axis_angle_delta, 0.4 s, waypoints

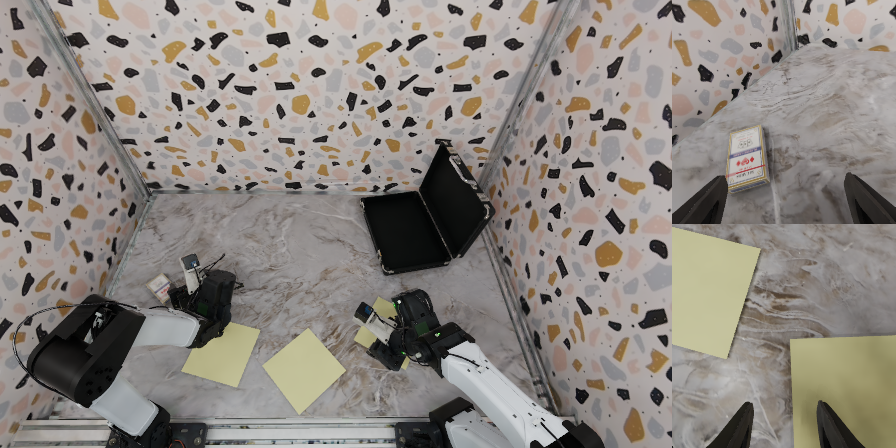R 187 -168 76, 29 44 -85, 84 -55 0, 44. L 350 304 85, 72 62 -32, 60 -78 -18, 84. Camera -125 -54 887, 64 -2 -77, -1 -100 2

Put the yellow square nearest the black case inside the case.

right position: 0.3 0.3 -2.8; rotation: -0.07 0.11 0.99 3.0; gripper: 4.4
left position: -0.5 6.4 -2.2; rotation: -0.69 -0.02 0.72 17.3; gripper: 8.4
